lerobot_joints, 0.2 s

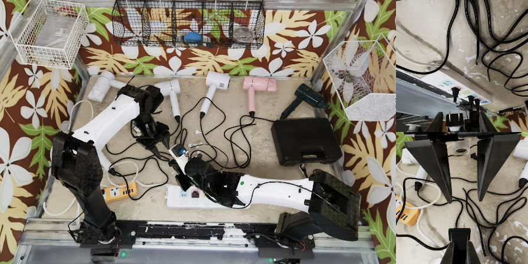R joints 67 83 44 8 15 14, 198 68 146, 55 66 -51, 73 -67 -9, 14. L joints -24 104 89 -83 25 -74, 254 119 147, -29 -32 -90, 78 -63 -2, 41. Camera -119 -17 898, 52 2 -86, 2 -100 -1
{"right_j1.pos": 67.3, "right_j2.pos": 83.2, "right_j3.pos": 43.9, "right_j4.pos": 8.1, "right_j5.pos": 15.4, "right_j6.pos": 14.3, "right_grip.pos": 14, "left_j1.pos": -24.1, "left_j2.pos": 103.8, "left_j3.pos": 89.3, "left_j4.pos": -83.0, "left_j5.pos": 24.6, "left_j6.pos": -73.8, "left_grip.pos": 43}

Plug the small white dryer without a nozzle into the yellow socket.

{"right_j1.pos": 69.3, "right_j2.pos": 81.3, "right_j3.pos": 50.9, "right_j4.pos": -13.6, "right_j5.pos": 18.2, "right_j6.pos": 25.7, "right_grip.pos": 0, "left_j1.pos": -22.2, "left_j2.pos": 103.2, "left_j3.pos": 94.9, "left_j4.pos": -83.5, "left_j5.pos": 14.3, "left_j6.pos": -77.5, "left_grip.pos": 44}
